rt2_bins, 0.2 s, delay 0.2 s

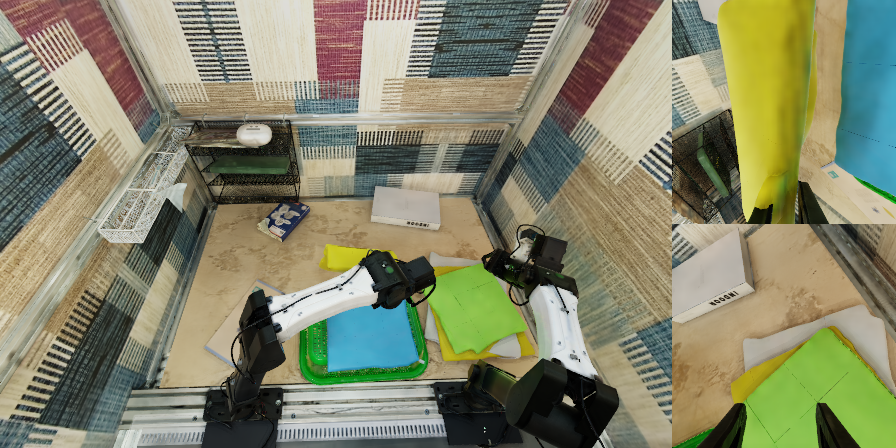R 303 -400 186, 69 0 -73, -38 -86 -35, 50. L 260 -21 235, 69 16 -71, -72 12 -68, 17. Camera -112 60 890, 63 -1 -77, -3 -100 -1

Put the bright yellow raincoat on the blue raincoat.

0 128 128 128 128 128 128 113 92 122 120 124 131 126 255
